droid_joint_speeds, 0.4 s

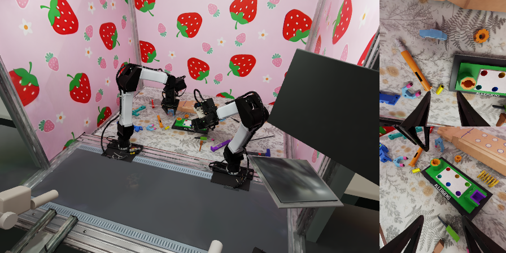R joints 48 70 30 -5 -3 2, 213 -57 88, 44 56 -70, 75 -66 -6, 71. L joints -32 102 77 -60 -7 -40, 298 143 89, 13 6 -99, 14 -99 -4, 47. Camera -871 -350 872, 78 25 -58, 30 -95 0

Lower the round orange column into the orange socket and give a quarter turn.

[-0.25, 0.02, -0.15, 0.31, -0.33, -0.33, 0.26, 0.51, 0.25, 0.37, -0.47, 0.20, 0.05, 0.51]
